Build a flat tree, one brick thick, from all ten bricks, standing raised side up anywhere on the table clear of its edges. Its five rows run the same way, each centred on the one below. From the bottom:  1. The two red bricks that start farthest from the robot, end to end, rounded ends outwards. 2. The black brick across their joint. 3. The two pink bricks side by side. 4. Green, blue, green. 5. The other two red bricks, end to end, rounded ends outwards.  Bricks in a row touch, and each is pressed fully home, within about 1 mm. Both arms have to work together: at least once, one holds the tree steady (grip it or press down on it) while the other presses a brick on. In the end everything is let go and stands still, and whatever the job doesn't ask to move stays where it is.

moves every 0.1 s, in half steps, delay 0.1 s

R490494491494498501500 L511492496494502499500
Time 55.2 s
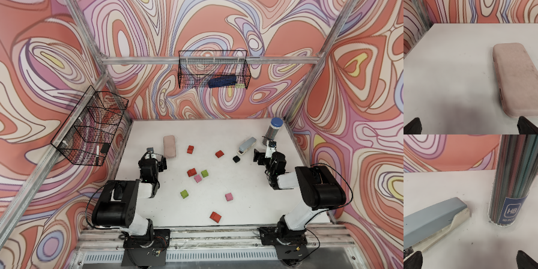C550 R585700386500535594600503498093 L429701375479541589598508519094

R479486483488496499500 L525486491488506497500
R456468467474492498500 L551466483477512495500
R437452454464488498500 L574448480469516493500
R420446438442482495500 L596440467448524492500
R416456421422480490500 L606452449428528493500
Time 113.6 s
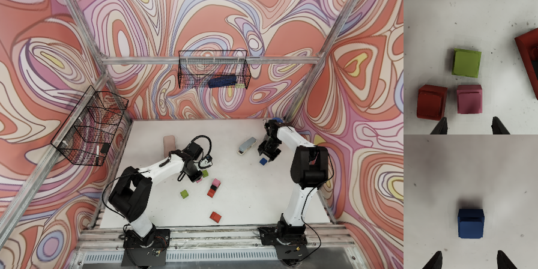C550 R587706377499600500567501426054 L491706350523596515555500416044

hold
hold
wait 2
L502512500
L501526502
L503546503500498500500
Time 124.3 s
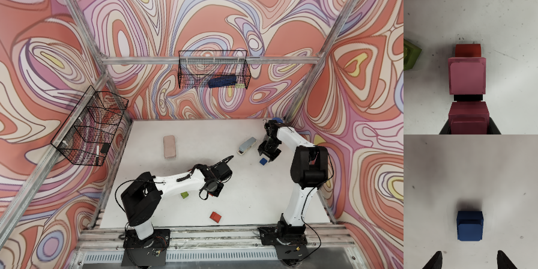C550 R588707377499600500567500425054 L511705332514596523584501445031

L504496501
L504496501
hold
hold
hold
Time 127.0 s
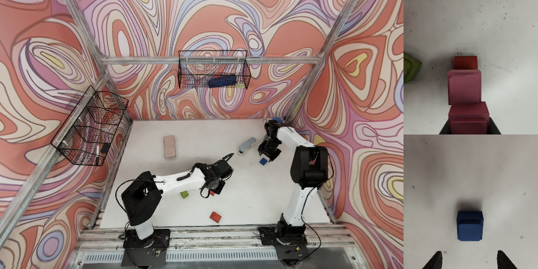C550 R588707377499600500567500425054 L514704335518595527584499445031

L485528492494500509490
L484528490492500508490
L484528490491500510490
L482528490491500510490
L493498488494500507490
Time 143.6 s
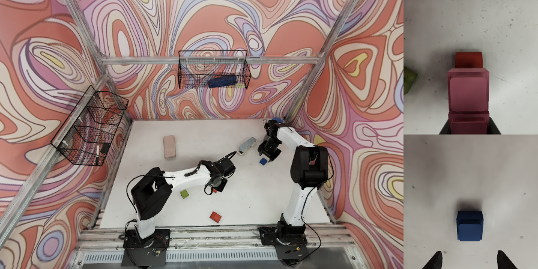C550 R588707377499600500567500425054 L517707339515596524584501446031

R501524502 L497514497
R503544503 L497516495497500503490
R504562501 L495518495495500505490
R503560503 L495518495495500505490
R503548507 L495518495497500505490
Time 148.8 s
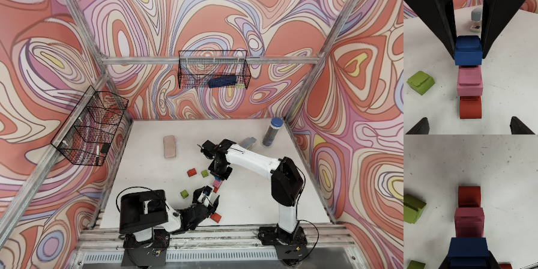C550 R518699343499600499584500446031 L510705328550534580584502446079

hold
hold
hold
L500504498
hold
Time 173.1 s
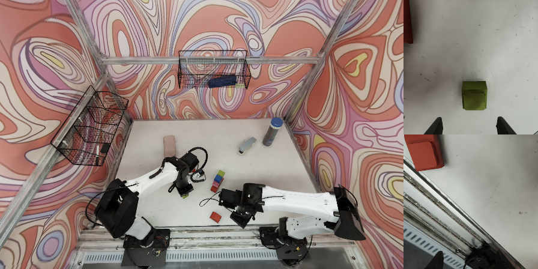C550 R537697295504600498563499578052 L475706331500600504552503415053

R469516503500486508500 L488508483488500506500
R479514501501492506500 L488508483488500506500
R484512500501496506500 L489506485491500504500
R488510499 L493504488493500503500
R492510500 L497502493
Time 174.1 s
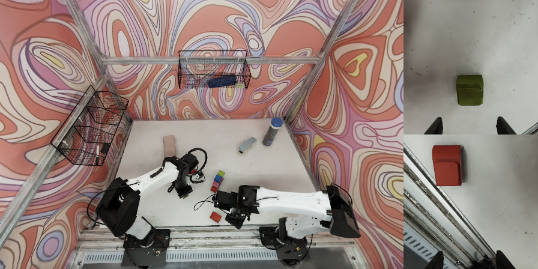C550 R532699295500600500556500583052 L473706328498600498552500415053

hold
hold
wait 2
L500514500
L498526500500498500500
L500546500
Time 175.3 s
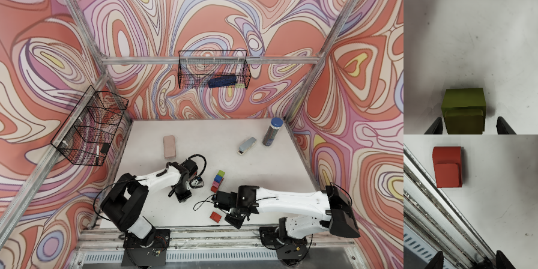C550 R532700295500600500555500583052 L472717326496600496552499415053

L509506512505496497500
L506504510505496497500
L504502507
L504500507
L504498507
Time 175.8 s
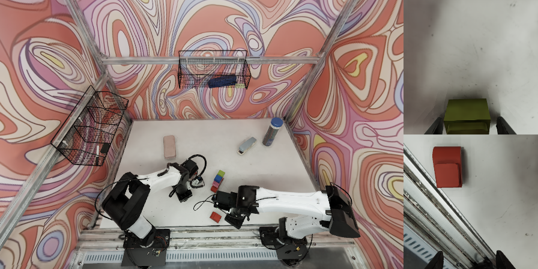C550 R532700295500600500555500583052 L472718327497600497553499415053

L503498505
L501498504
hold
hold
hold
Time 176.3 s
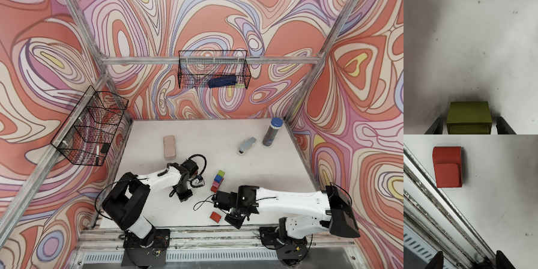C550 R532700295500600500555500583052 L473718328498600498554500416053

hold
L500498500500500500460
L500498500500500500460
L500498500500500500467
L500498500500500500471
L500498500500500500471
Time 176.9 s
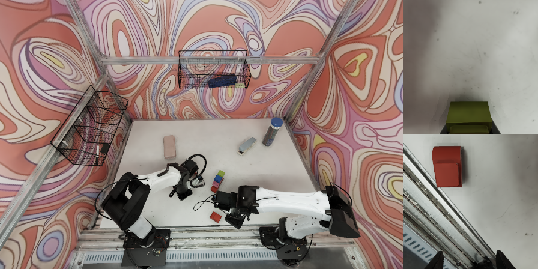C550 R532700295500600500555500583052 L473718328498600498554500416031

L500498500500500500471
L501478502
L501458502502500499490
L515430508502498499490
L531412516503494497490
L575426530500486500490
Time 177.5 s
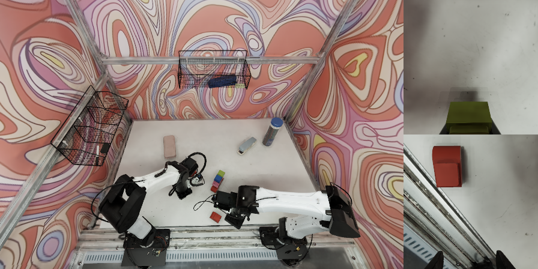C550 R532700295500600500555500583052 L474713329499600500555500416031

L609448534495478505490
L636470534490470506490
L643482531490462508490
L624472498492452506490
L610462470495446505490
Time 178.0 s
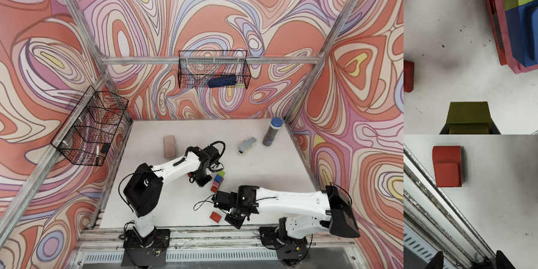C550 R532700295500600500555500583052 L499702339500600501565501424031

L574472447492448506490
L549488448492450508490
L519518470492462508490
L507538489492476508490
L502536500494486507490
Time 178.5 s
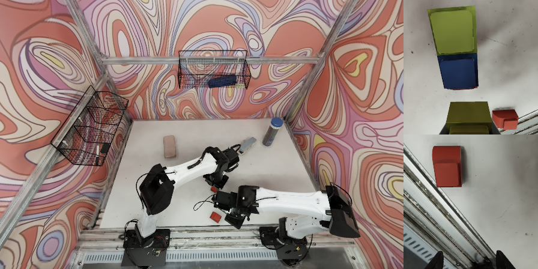C550 R532700295500600500555500583052 L513697332500600499582499443031

L501534502497494505490
L501528502
L501524502
L501520502
L500520502
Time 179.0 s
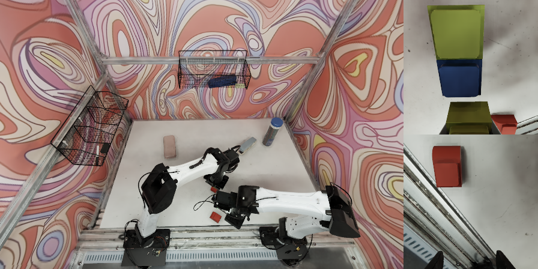C550 R532700295500600500555500583052 L513699332499600499584500446031

L500520500
L500520500
L498518500
L498512500
L500504500
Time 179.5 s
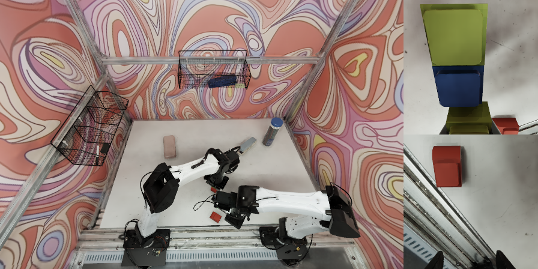C550 R532700295500600500555500583052 L513702332498600498584501446031

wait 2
L499500504
L499502504
L498502508
L498502508
L498502510
L498500508
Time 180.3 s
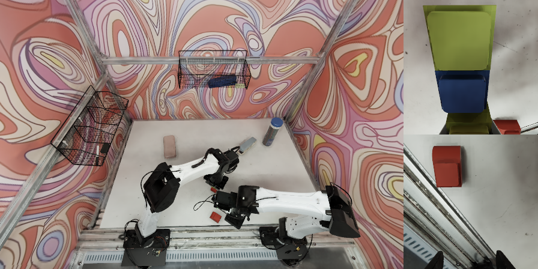C550 R532700295500600500555500583052 L513702333497600497585501447031

L500498508500502498490
L500496508
L501496506
L501496504
L501500502
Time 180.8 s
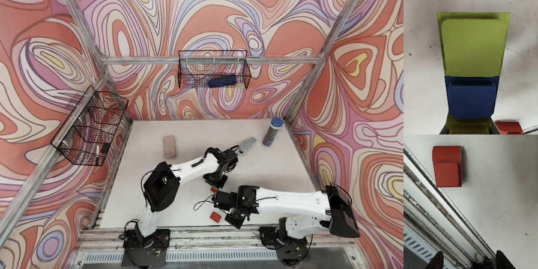C550 R532700295500600500555500583052 L512703334497600497585501448031

L502502500
L502504500
L500508500500504502490
L498508500
L498508500
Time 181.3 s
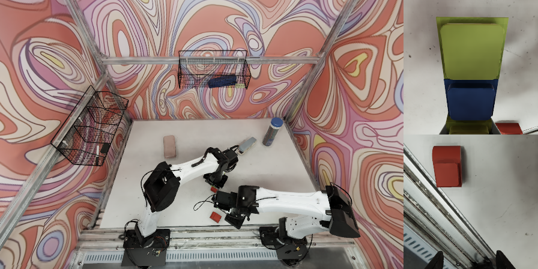C550 R532700295500600500555500583052 L513703334498600498585500448031

L498506500
L498506500
L498508500
L498506500
L498506500
L498506500
L498506500
L498506500
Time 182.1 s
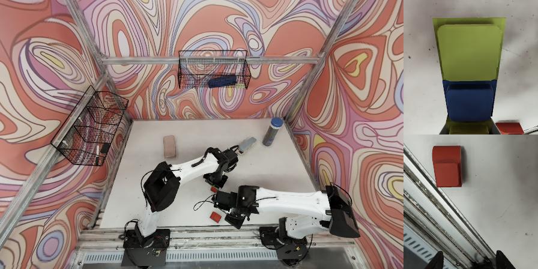C550 R532700295500600500555500583052 L513703334498600498584500446031

L498506500
L498506500
L498506500
L500510500
L500514498
L500520498
L500524498
L499524498
L497522497
L499516498
L497516497
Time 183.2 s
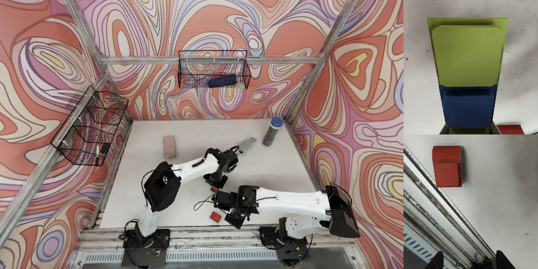C550 R532700295500600500555500583052 L513704334498600498584500446031

L497516497
L497516497
L497516497
L497516497
L497516497
L497516497
L497516497
L497516497
L497516497
R485502503 L497508497
R470504507 L496502499
R437508516 L498502500497498503539
R404506525 L498502500498498501539
R391504528502500509500 L500480500500500500532
R395504527502500509500 L501442502
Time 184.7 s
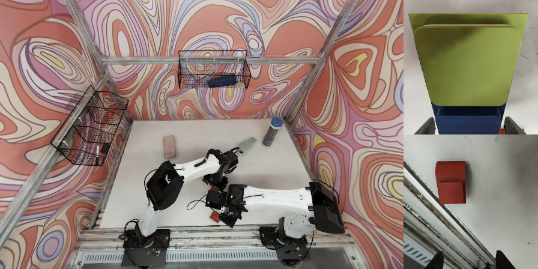C550 R525703297504600499555499583052 L512707334495600496584502446068

R426508520502500509500 L494400509506502491495
R450512513502500509500 L488370518509506488495
R471510508503500507500 L444384546509518488486
R478508505501500506500 L404406570509530490489
R483504504 L370438589508542492494
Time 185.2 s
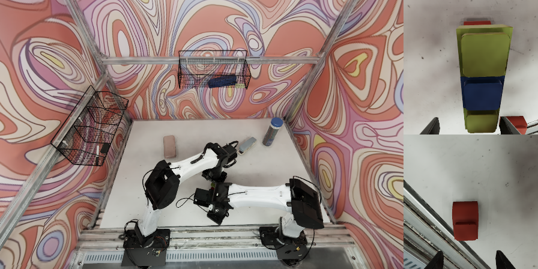C550 R515706300503600499555499583052 L509698339496600496582501443056

R485502503 L361466593507552496500
R487500503 L374484583507558497500
R489500502 L393488582508562494500
R489500502 L417492573508556492500
R489500502 L432498564506550493500
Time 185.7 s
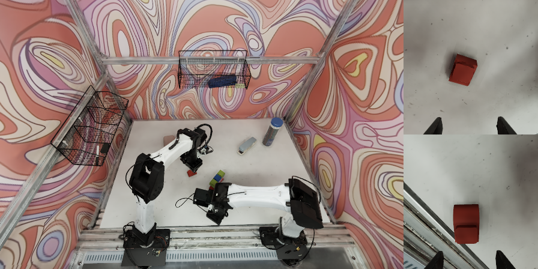C550 R514706300502600499555500583052 L481698358495600495567500426054

R489500502 L459506542503540495500
R492500500 L481508526503530495500
R492498500 L500498516506520493500
R494496501 L506490510508512494500
R496496501 L507486506508506494500
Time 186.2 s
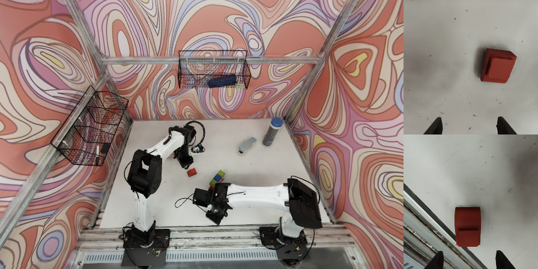C550 R514706300501600499555500583052 L473703364495600495552498415054

R498496501 L505484503506502493500
L505480503506500493500
L507478506506500493500
L505478503506500493500
L505478503506500493500
L505478505505500495500
L505478503505500495500
L505478503505500495500
L505480503505500495500
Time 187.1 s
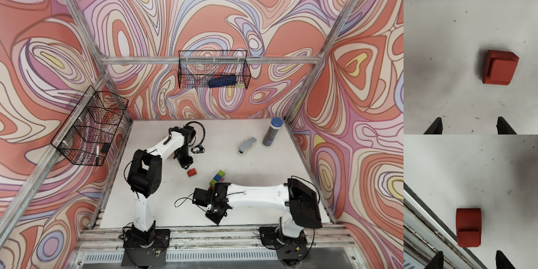C550 R513706300501600499555500583052 L473704365496600496550499414054

L503484503
L503490503
hold
hold
hold
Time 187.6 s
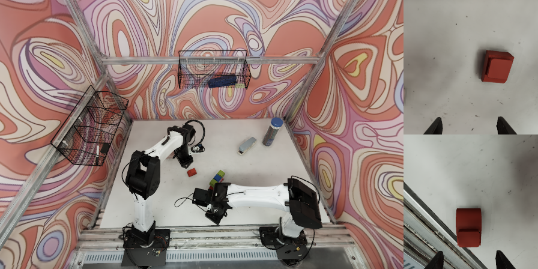C550 R513706300500600499555500583052 L473701365498600498550500414054

R503512497
R506524493500498500500
R508546492
R512566491
R510564492 L499504498
R501554494 L499504498
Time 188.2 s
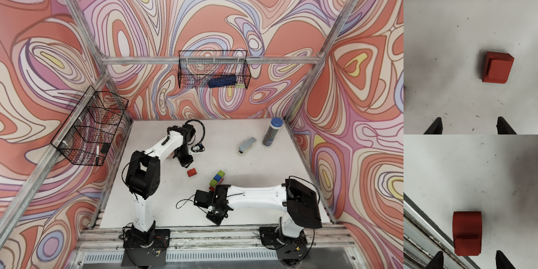C550 R514711300501600499555500583052 L474701365498600499550500414054

R497538495502498500500 L499504498
R497528495 L499504498
R503522495 L499504498
R508520494 L499504498
R512518494
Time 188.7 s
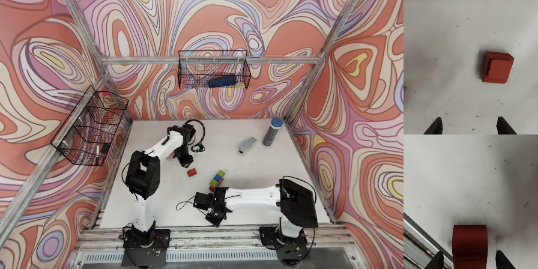C550 R513715300499600500555501584052 L474701365498600499550500414054

R512518494 L499504498
R512516494 L499504498
R512516493
R512514494
R507508497
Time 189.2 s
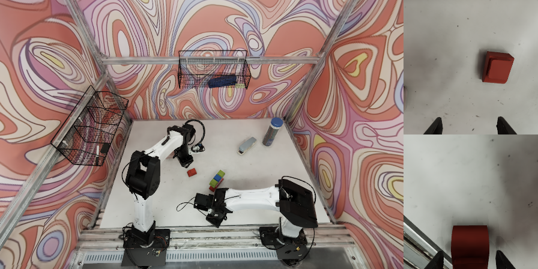C550 R514717299500600499554501584052 L474701365498600499550500414054

hold
hold
hold
hold
hold
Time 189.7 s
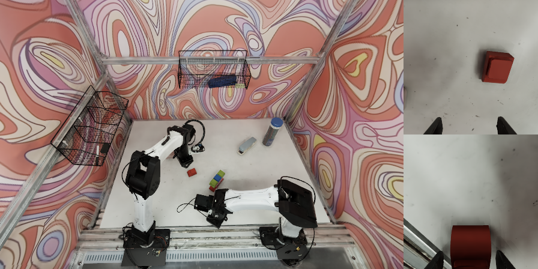C550 R514717299501600499554500584052 L474701365498600498550500414054

hold
hold
R500500500500500500460
R500500500500500500460
R500500500500500500466
R500500500500500500470
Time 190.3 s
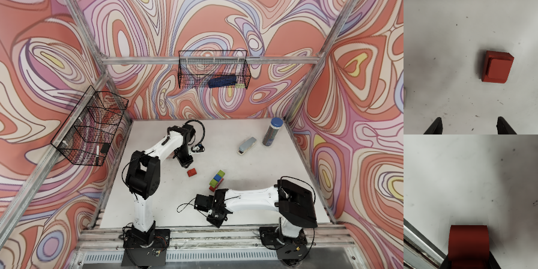C550 R514717299501600499554500584031 L473701365498600498550500414054

R500500500500500500470
R500500500500500500470
R498480500500500502490
R498460501501500504490
R499424506501504504490
R495386511501508506490
R495350532502526509490
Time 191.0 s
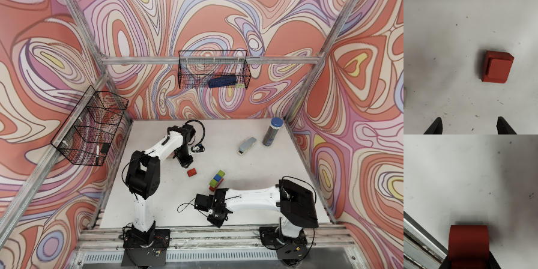C550 R515714298502600499554500584031 L473701365498600498550500414054

R506334545501542504490
R526372572497570497490
R539412587494590490490
R548458604493610488490
R543482613490622489490
